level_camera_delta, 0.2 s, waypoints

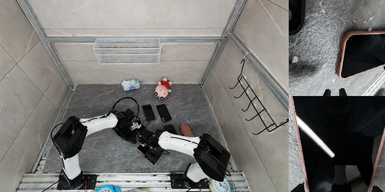R 67 859 249, 1 100 -2, 63 0 77, 72. L -63 844 323, 42 86 -29, 73 -51 -45, 12. Camera 888, 0 77 64, 100 0 0

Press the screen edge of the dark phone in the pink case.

R499498501500500500499 L500500500500500500499
